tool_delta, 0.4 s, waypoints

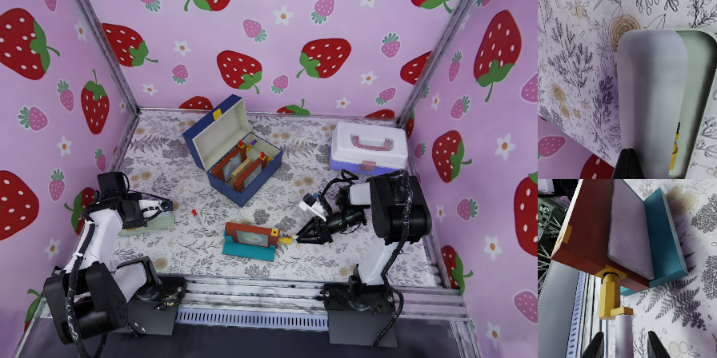R 107 840 348, -89 39 -25, 11 70 70, 33. L -395 829 433, -8 88 47, 13 48 -87, 0. Camera 911, 1 83 56, 100 -1 0

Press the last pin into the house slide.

R500500500500500500499 L500532508498501501500
